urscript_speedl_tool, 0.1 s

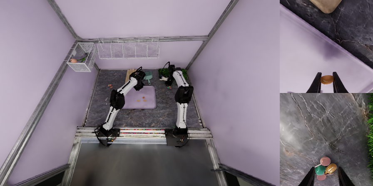R 295 812 499, 0 100 4, 49 -3 87, 42. L -23 805 442, 9 99 10, 79 -13 59, 19. Camera 850, -2 90 44, 100 3 0

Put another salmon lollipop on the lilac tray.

speedl(in_tool([0.000, 0.000, 0.000, 0.00, 0.00, 0.00]), a=5) # right
rq_move(137) # right
speedl(in_tool([-0.003, -0.008, 0.011, 0.00, 0.00, 0.00]), a=5) # left
rq_move(224) # left
